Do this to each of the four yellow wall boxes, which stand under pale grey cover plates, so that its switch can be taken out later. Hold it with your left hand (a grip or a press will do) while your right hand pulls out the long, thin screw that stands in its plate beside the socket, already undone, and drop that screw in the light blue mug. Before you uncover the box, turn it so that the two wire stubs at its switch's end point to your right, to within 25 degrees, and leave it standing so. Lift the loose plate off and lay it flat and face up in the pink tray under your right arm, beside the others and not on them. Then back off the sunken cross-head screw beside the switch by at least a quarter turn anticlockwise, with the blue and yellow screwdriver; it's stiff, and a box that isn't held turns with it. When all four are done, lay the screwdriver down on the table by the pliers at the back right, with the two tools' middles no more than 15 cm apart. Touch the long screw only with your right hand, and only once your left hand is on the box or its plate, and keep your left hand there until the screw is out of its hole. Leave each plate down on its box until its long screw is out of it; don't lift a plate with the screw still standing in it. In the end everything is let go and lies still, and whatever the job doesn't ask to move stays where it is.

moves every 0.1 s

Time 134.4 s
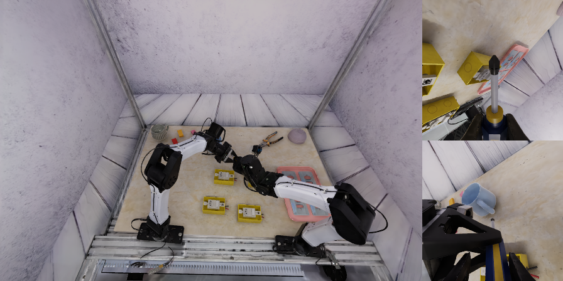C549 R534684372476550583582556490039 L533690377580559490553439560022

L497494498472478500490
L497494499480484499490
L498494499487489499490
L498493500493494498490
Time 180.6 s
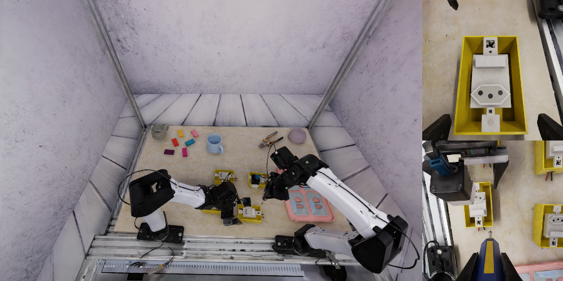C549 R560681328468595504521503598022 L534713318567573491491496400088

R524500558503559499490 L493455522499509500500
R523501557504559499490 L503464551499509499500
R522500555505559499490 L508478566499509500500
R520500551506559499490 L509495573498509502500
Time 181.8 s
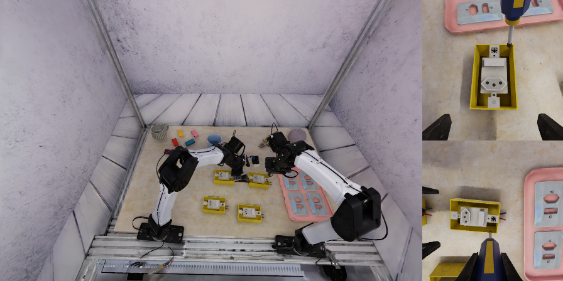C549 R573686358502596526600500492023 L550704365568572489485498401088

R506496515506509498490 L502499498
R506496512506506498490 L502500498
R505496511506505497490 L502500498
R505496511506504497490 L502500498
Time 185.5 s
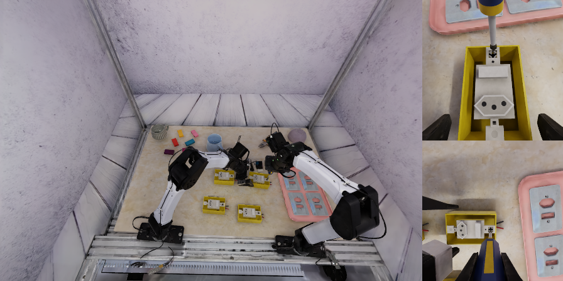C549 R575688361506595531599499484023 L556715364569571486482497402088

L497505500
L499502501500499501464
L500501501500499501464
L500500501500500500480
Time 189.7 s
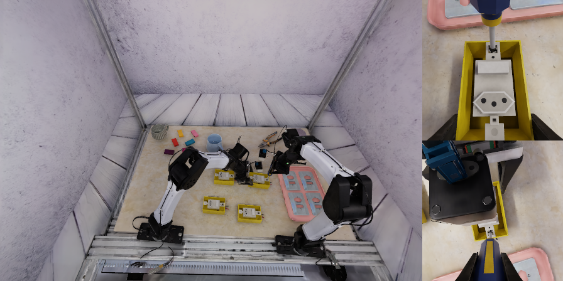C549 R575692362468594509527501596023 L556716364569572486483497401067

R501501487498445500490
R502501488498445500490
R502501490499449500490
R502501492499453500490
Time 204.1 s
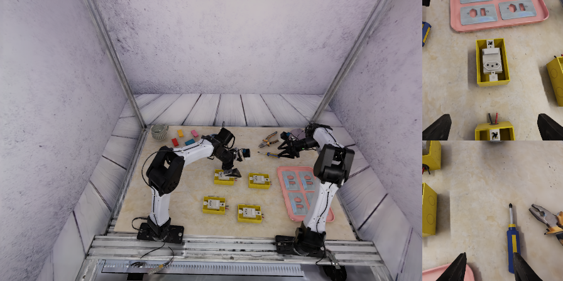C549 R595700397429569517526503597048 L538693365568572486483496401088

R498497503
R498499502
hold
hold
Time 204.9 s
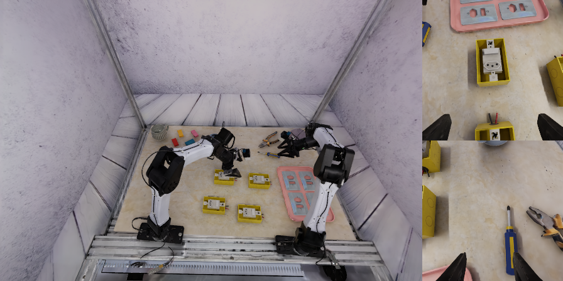C549 R595699398429568518526502597048 L538693365568572486483496401088

hold
hold
hold
hold
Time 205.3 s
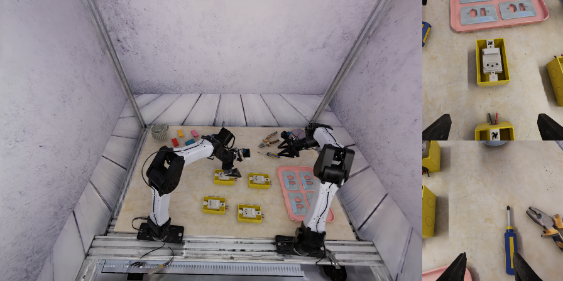C549 R595699398429568518526502597048 L538693365568572486483496401088

hold
hold
hold
hold
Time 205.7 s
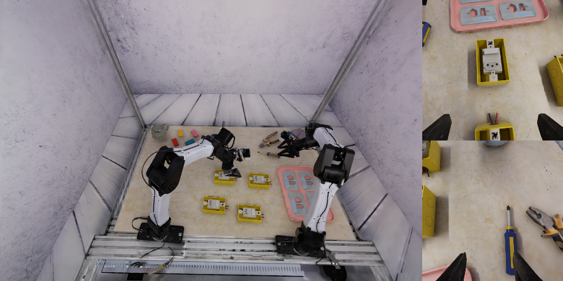C549 R595699398429568518526502597048 L538693365568572486483496401088

done
